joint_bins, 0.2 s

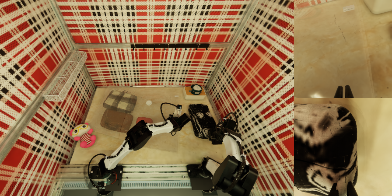R joints -32 62 33 -42 -13 58, 207 -389 70, 39 2 -92, -92 -2 -39, 9. L joints -63 140 111 -20 -44 -31, 378 -168 73, 82 -11 -56, -21 -97 -10, 4. Camera -119 54 892, 63 -1 -77, -1 -100 0

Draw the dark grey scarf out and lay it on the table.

127 128 128 128 128 127 0 128 131 129 129 127 129 0
